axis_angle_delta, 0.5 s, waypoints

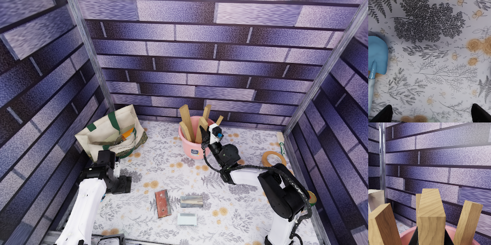R 450 -46 281, 84 45 29, 46 -89 5, 18. L 220 332 134, 25 4 -97, 9 -100 -1, 88. Camera -115 51 885, 70 -1 -71, -1 -100 1

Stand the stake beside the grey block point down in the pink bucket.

right position: -0.8 -0.1 -2.0; rotation: 0.30 -0.95 0.02 2.5; gripper: 0.0
left position: 0.6 0.8 0.0; rotation: -0.44 0.02 -0.90 1.1; gripper: 8.8
